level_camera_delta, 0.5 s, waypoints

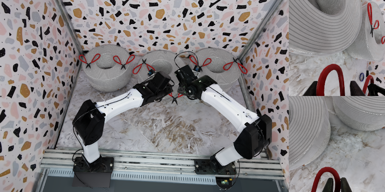R 228 727 489, 18 82 55, 93 4 -36, 9. L 120 737 500, 47 65 59, 72 -67 16, 41. Camera 931, 0 85 52, 100 0 0

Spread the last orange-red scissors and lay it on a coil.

R510505496497502496491 L494501501501498502501
